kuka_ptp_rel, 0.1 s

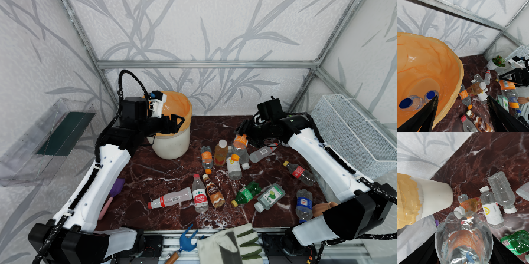R joints 19 92 91 -53 -14 48, 376 -133 253, 46 42 -78, -27 -78 -57, 60. L joints -11 78 81 -31 24 -11, 390 154 345, 71 -55 -45, -42 -83 36, 80. Camera -49 59 795, 64 0 -77, -1 -100 0

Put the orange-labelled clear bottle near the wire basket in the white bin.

R: PTP_REL {A1 1.41, A2 0.62, A3 1.31, A4 0.92, A5 0.56, A6 3.79}
R: GRIP(19.2)
L: PTP_REL {A1 -0.52, A2 -2.01, A3 -2.93, A4 3.54, A5 -0.21, A6 -1.45}
L: GRIP(80.4)
